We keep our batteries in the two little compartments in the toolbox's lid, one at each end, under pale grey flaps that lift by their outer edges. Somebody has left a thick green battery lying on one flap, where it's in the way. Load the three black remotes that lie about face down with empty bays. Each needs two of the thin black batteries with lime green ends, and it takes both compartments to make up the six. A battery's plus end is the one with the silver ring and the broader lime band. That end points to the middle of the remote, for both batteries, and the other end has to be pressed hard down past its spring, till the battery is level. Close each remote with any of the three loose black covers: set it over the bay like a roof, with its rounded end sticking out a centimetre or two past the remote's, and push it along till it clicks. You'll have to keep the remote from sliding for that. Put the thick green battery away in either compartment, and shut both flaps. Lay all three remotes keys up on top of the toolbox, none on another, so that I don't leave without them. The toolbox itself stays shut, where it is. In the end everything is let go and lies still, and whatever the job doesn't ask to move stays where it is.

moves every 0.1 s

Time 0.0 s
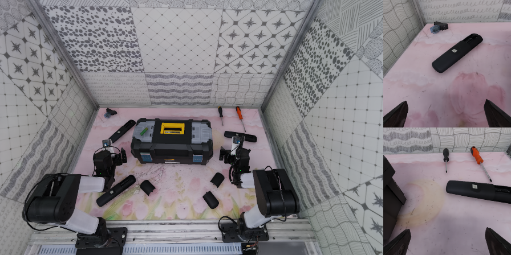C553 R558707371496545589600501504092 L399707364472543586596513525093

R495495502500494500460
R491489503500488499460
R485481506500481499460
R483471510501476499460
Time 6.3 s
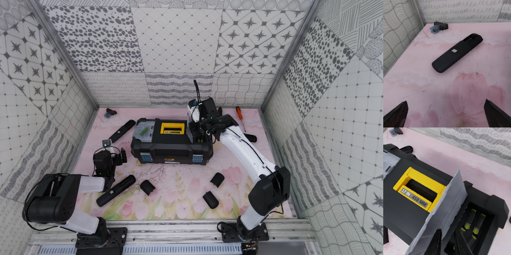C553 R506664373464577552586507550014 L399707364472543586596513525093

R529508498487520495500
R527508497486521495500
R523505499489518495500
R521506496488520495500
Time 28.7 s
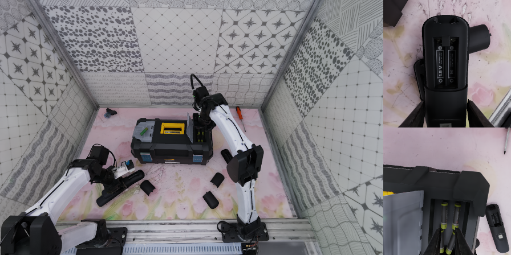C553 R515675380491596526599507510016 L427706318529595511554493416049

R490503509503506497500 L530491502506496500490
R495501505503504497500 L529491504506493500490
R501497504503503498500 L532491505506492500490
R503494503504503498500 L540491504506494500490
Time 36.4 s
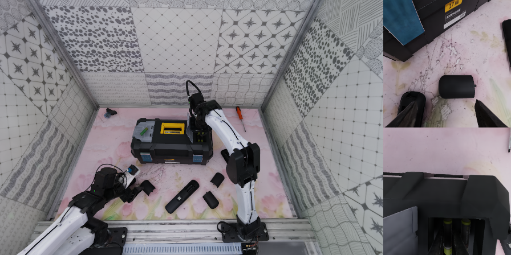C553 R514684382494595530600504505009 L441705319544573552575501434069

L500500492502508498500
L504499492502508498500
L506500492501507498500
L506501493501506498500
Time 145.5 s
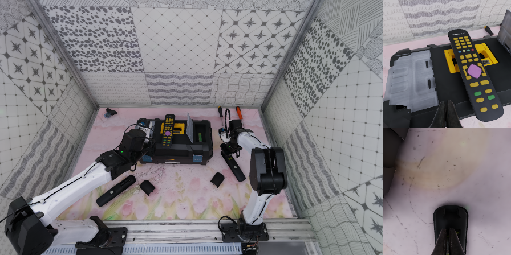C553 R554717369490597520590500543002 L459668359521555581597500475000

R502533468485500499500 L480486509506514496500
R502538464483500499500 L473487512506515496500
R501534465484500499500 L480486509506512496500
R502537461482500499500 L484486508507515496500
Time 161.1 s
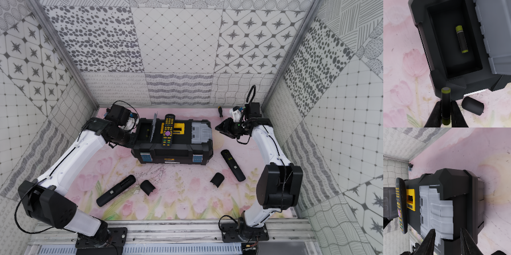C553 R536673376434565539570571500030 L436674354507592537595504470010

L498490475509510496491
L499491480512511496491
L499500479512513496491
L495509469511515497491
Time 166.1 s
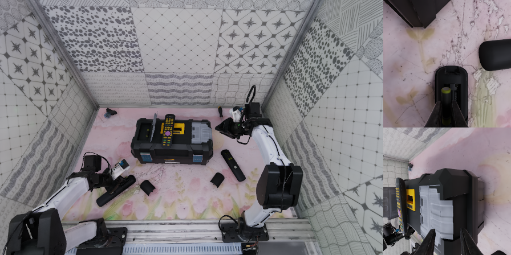C553 R536673376434565539570571500030 L420716326536587534568500427010

L499507496
L499507496
L499507495
L500506496499501501514
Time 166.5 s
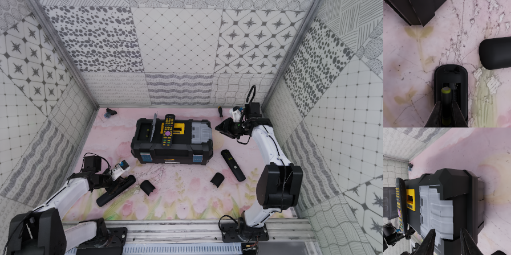C553 R536673376434565539570571500030 L420717325536587533568501426010

L500503498500500500512
L500501500500500500510
hold
hold
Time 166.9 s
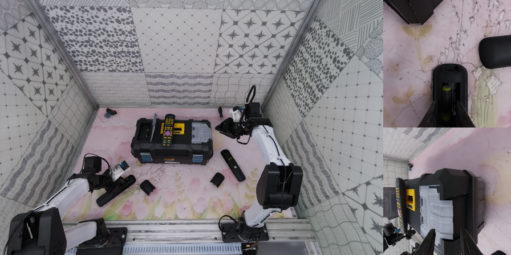C553 R536673376434565539570571500030 L420717325536587533567501426021

hold
L501491500
L502482499500501500500
L502482500
L501484502
L503491504
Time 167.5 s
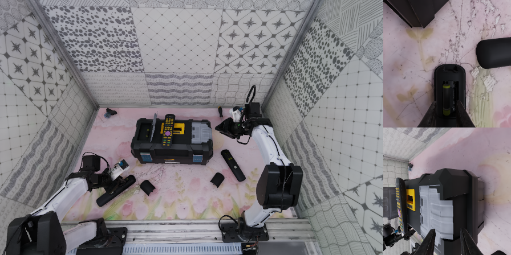C553 R536673376434565539570571500030 L420715325536587533567500426021

L505494504
L507494508
L508494510
L507494512
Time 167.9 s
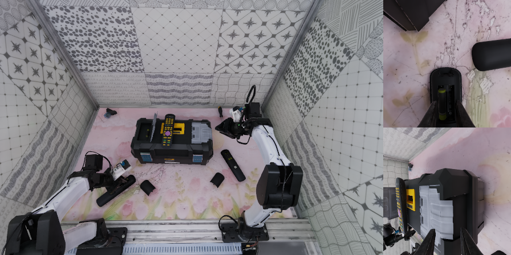C553 R536673376434565539570571500030 L423715325537588531565499424021

L505494513502498501500
L503494512502497501500
L500494510502497501500
L499494509501497502500
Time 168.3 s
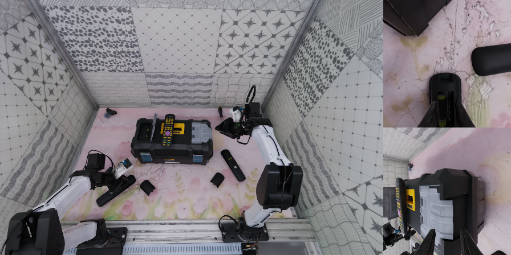C553 R536673376434565539570571500030 L424715327537587531566499425021

L498494508501498502500
L499494508501498502500
L499495507
L499496505
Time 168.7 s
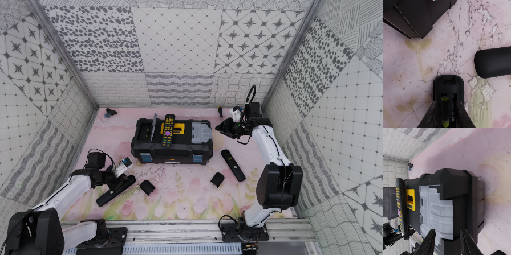C553 R536673376434565539570571500030 L424714328536587533566501425021

L499498502
hold
hold
hold
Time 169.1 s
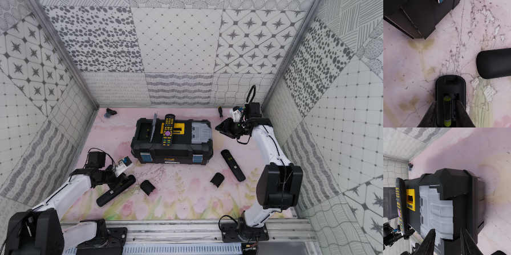C553 R536673376434565539570571500030 L424713329535588533567501426021

hold
L500500499500500499486
L500500499500500499486
L500500499500500499493
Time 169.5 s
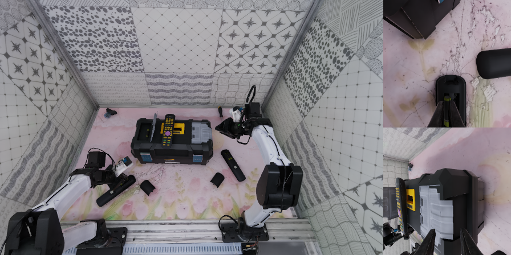C553 R536673376434565539570571500030 L424713329535588533567501426005

hold
hold
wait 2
L502501499
L503503498
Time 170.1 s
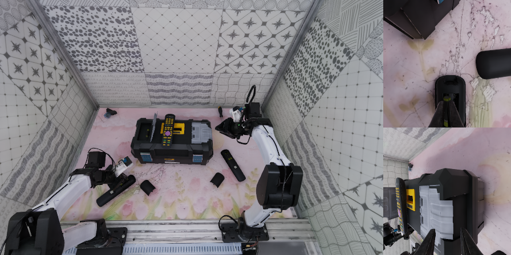C553 R536673376434565539570571500030 L424713329535588533567501426003

L502508498
L500514498
L499516499
L499516500
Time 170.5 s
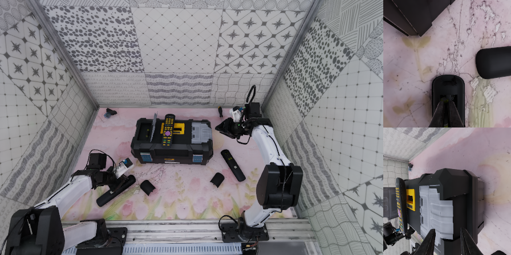C553 R536673376434565539570571500030 L424716328536588532567500426003

L496518493496499502500
L493522485492498505500
L489530474487497507500
L486537466483496509500
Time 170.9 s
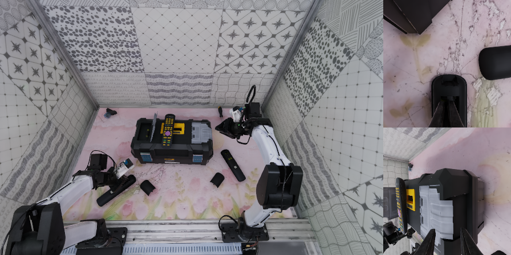C553 R536673376434565539570571500030 L424718328535588532567500426003

L484539462481496510500
L483543456477496511500
L483540457479496511500
L483540457479496511500
L488527469485497509500
L492514482492499506500
L497501492497500503500
L501489502502501500500
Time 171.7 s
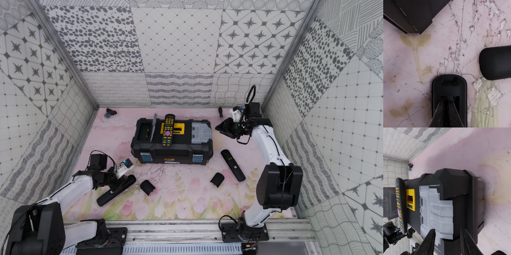C553 R536673376434565539570571500030 L424718328536588532567500426003

L501476502
L500464503
L500469504
L500484499
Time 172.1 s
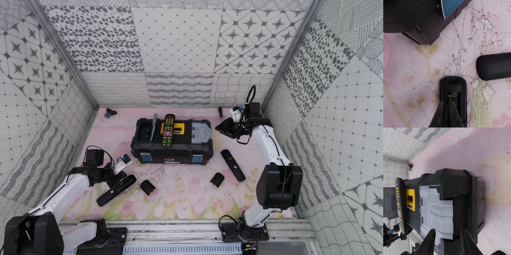C553 R536673376434565539570571500030 L424709330535587535567503426003

L501499493
L501502494
L500501497
hold
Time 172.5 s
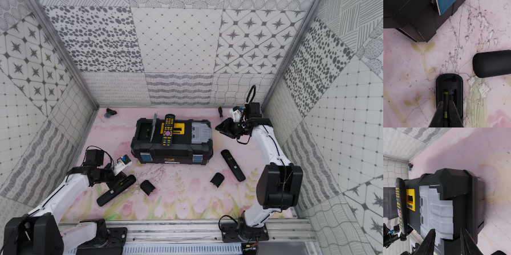C553 R536673376435565539570571500030 L424709328536588533567500426003

hold
hold
hold
hold
R507507492503499496540 L503496498500494500540
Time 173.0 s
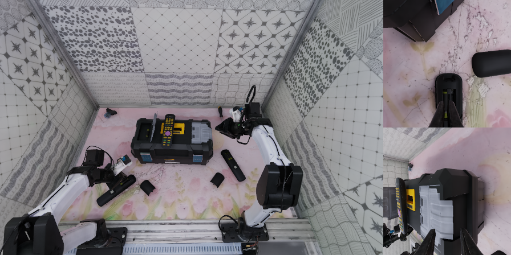C553 R536674375435565539570571500039 L424709328536588532567500426012

R515515483507498492540 L507493495499488500540
R523521476511497488520 L509492491498482500540
R526519476516496486500 L507495488495478500529
R522513484517495487500 L503501487493478500519
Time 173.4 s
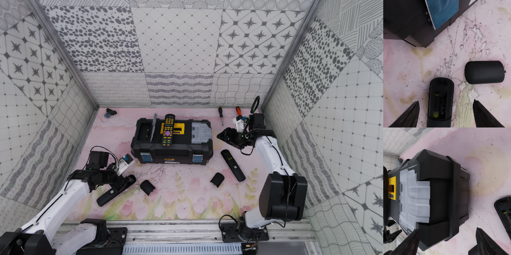C553 R543682366440568542576564505069 L429704327532587537575501434067

R520515485517495487500 L502503488492476500505
R521518485518494486500 L502504487493475501500
R519518486516495487500 L501504488494477501500
R521517485516495486500 L500505488494475501500
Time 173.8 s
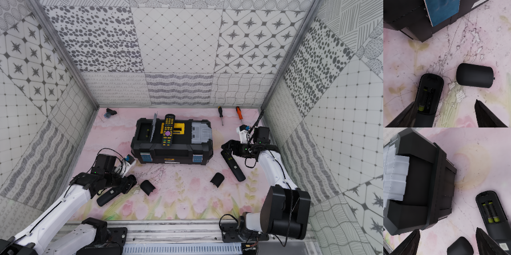C553 R549689358446569548583554516069 L432703323527589538585497447069

R521515486518494485500 L499506488494474501500
R520514486516495486500 L499506489495476501500
R521514484516495486500 L499506489495475501500
R522514483517494485500 L499506489495473502500
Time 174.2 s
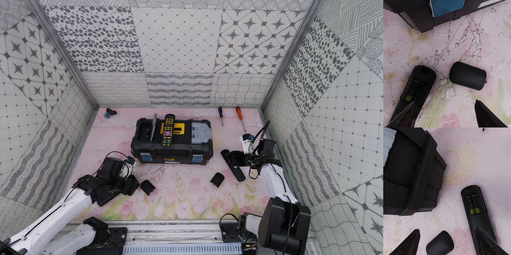C553 R556695351453569555588541524069 L436704319521590538593494463069

R520513484515494486500 L499506490496476502500
R519514483515493486500 L498505492496474502500
R519514482516492486500 L498504494497473502500
R516512483514493488500 L499504496497476502500
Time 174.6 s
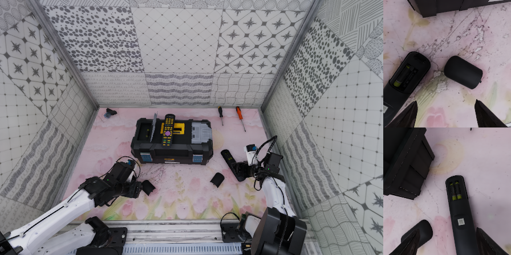C553 R564702343461568562592525530069 L439705315513592536598493481069

R513515484515492487500 L500502498498474502500
R512518485517490486500 L501499501498471502500
R508515489515492489500 L501498503500476502500
R505515495514492490500 L500499505499474502500
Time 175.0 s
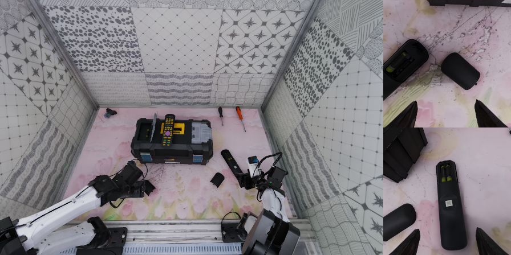C553 R569710337466565568593512535069 L442706313506594533600493501069

R502513502515491489500 L501500505499472502500
R501508503512493492500 L503500507498470503500
R500502504509495496500 L504500509498469503500
R501493508507496497500 L503501512498468503500
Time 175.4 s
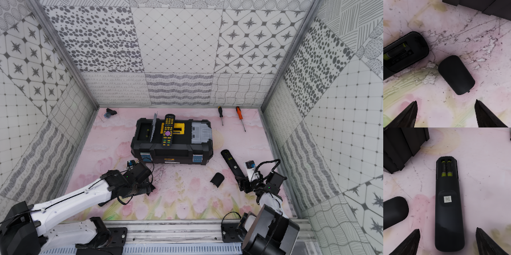C553 R570714336468562572592501540069 L446706315498596529596494526069

R499494506505497499500 L503501513498468503500
R497497503503498501500 L501504513498468503500
R497498502502498502500 L500506513498468503500
R497499501 L498509511498471504500
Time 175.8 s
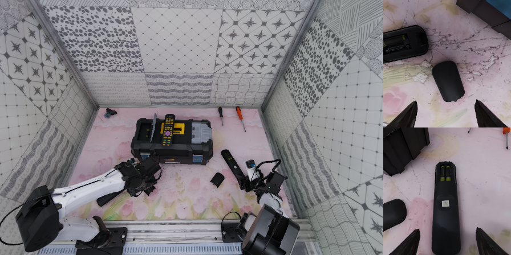C553 R570713337467560573591499542069 L449707319491597524585496552069

R497500500 L496510509498474504500
L495510506498478504500
L493507504499484504500
L492507503499487504500
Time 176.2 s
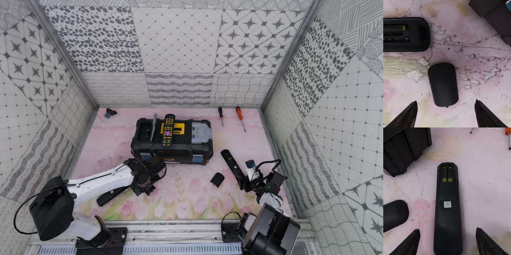C553 R569713338466559573590500543069 L451710321487597520575497566069

L492508502498488504500
L492510503498488504500
L493511503498489504500
L493508502498491504500
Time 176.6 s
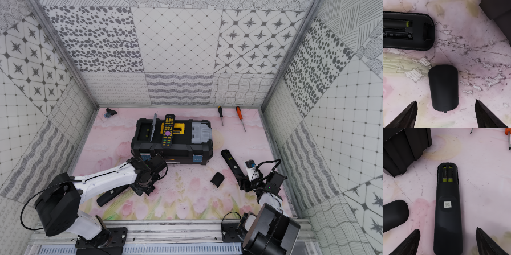C553 R569713338466559573590500543069 L451712321484597517569499572069

L494505502499494503500
L494503502500496503500
L493502502500497503500
L493502502500497503500
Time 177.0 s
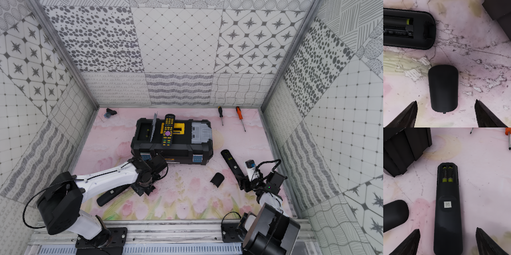C553 R569713338466559573590500543069 L451713321484597516567499574069

L493502502500497503500
L494502501500498503500
L495502501500499503500
L496500501
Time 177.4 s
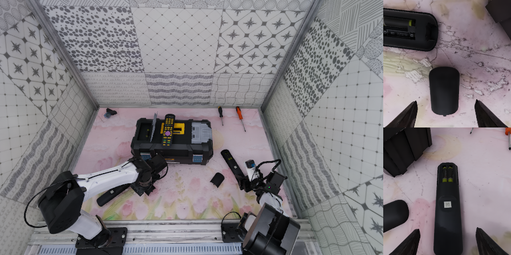C553 R569713338466559573590500543069 L450714321483597515566500575069

L496500500
L497499500
L498499500
hold
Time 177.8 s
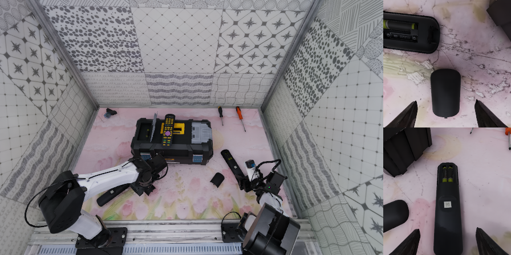C553 R569713338466559573590500543069 L449713322481597516566501575069

hold
hold
hold
R500508500 L501508500
R501514499 L501515500
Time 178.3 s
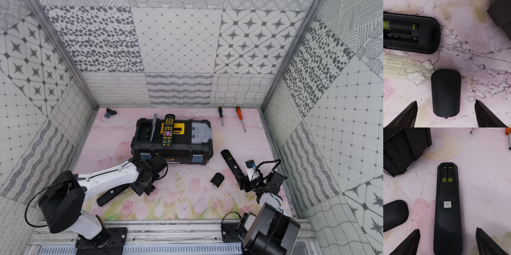C553 R569714337466560573590500543069 L449714322481597515566501575069

R501518499 L501520500
R502512500 L500518499
R503507503503500497500 L500516499
R503505505504500497500 L501514500500499499500
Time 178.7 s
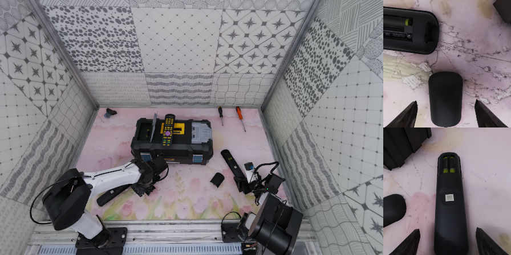C553 R569719337465560572591502542069 L449718322480597515566502575069

R502507503503500498500 L500515500
R501508503 L500515499
R502504503502500498500 L500512498
R501504503502499498500 L500512498
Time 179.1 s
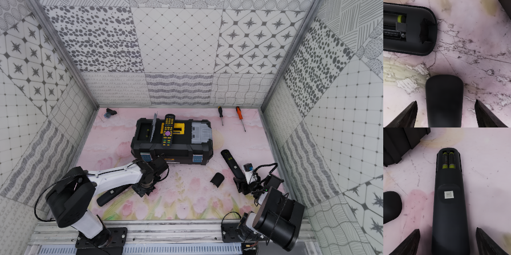C553 R569721337465560572591501542069 L449720322480597515565502576069

R501505503 L500513498
R500505501 L499512497
R500503501 L499509497
L499506498
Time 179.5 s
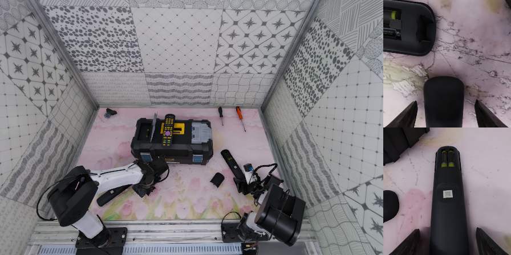C553 R569722337466560572591501542069 L450722322480597515565502576069

L499506497
L499506497
L499506497
L499504497
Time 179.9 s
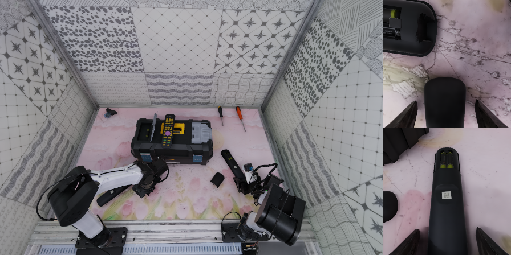C553 R570722337466559573591500542069 L449723322480597515565502576069

R499502499 L500503498
R499501499500500500460 L501501499500500499461
R499501500500500500460 L501501499500500500461
R500500500500500500480 L501500499500500500479
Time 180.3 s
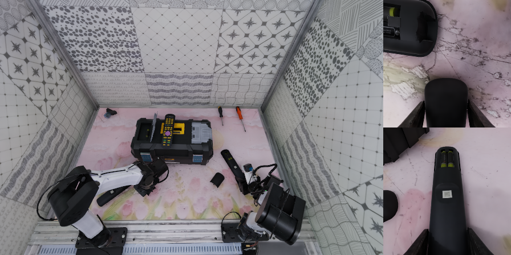C553 R569722337466559573591500542046 L449724322480597515565501576050

R500500500500500500484 L501500499500500500481
R500500500500500500484 L500500499500500500481
R500500500500500500484 L500500500500500500481
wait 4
R501492500
R502483500
R502475500
